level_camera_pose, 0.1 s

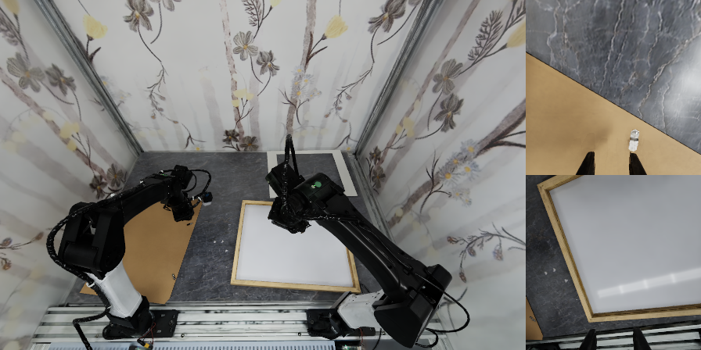R 61 582 293, -17 96 21, 92 23 -31, 23. L -296 758 412, 1 100 9, 42 7 -90, 23. Camera 803, 0 77 64, 100 -1 0
R515645323483596521592523469023 L426689353501600509542507410023

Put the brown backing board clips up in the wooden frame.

R515645323483596521592523469022 L426691351501600506540505409022
